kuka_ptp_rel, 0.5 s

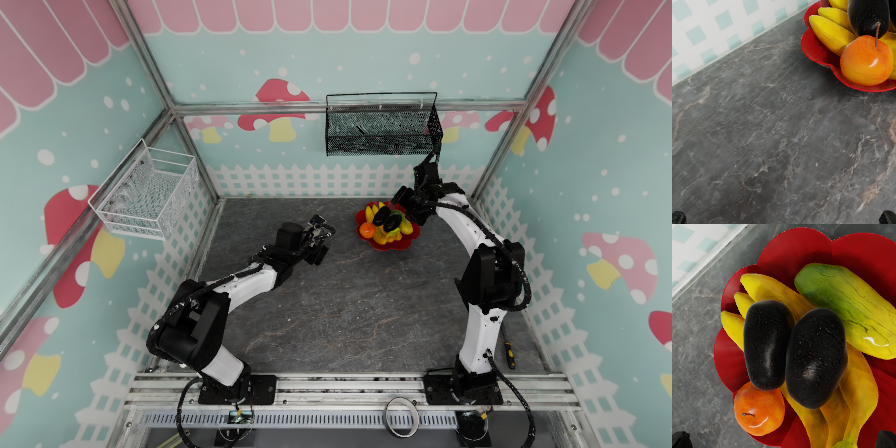R joints 10 116 107 -46 -6 47, 514 -193 185, 54 20 -82, -42 -77 -47, 84. L joints -25 90 49 12 4 14, 410 102 155, 76 -41 -50, -56 -80 -19, 84. Camera -131 36 890, 63 0 -77, 0 -100 0

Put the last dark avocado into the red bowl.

R: PTP_REL {A1 -0.13, A2 0.16, A3 -0.17, A4 0.26, A5 -0.11, A6 -0.14}
R: GRIP(84.6)
L: GRIP(85.3)
